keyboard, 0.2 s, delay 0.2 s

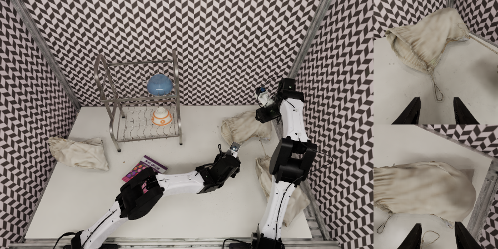R 341 724 637, -15 88 46, 91 -6 41, 44. L 195 804 472, 46 41 78, 85 5 -53, 40. Camera 889, 0 78 63, 100 1 0

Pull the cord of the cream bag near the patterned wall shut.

R> f14 s1 L> a2 f1 s2 j1
